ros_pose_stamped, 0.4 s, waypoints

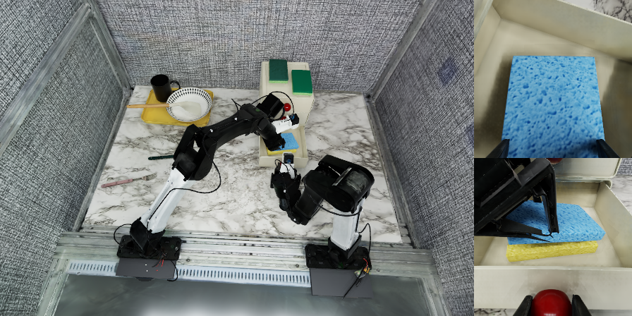R 318 -141 45, 95 0 -31, 0 -100 1, 31. L 423 -124 58, 18 -50 -85, -94 -35 0, 62. Camera -200 6 900, 54 3 -84, 5 -100 0
right_pose: {position: {x: 0.3176, y: -0.1411, z: 0.0450}, orientation: {x: 0.809, y: 0.004, z: 0.587, w: 0.003}}
right_gripper: {position: 0.0306}
left_pose: {position: {x: 0.4226, y: -0.1244, z: 0.0579}, orientation: {x: 0.789, y: -0.549, z: 0.226, w: 0.157}}
left_gripper: {position: 0.0619}

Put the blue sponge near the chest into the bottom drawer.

right_pose: {position: {x: 0.3176, y: -0.1414, z: 0.0450}, orientation: {x: 0.809, y: 0.004, z: 0.587, w: 0.003}}
right_gripper: {position: 0.0000}
left_pose: {position: {x: 0.4215, y: -0.1248, z: 0.0575}, orientation: {x: 0.790, y: -0.548, z: 0.226, w: 0.158}}
left_gripper: {position: 0.0210}
